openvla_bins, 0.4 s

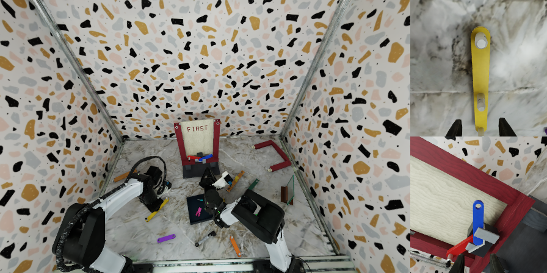R 20 174 820, -5 -74 67, 48 57 67, 24. L -248 347 798, 0 71 70, 78 44 -45, 34. Camera 865, -2 -68 -73

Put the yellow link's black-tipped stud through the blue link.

129 128 128 129 128 128 66 127 139 137 128 128 128 96
